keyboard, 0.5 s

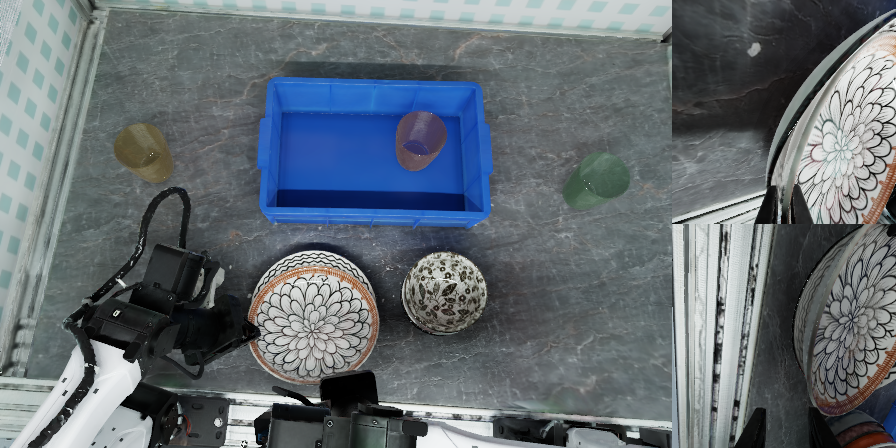R 20 723 -25, -10 97 23, -13 -24 96, 27. L -120 786 65, 56 83 0, 77 -52 37, 5. Camera 846, 1 96 29, 100 -1 0

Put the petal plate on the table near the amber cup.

R> d46 s11 i9 q13 j8 L> a1 r15 i1 x5
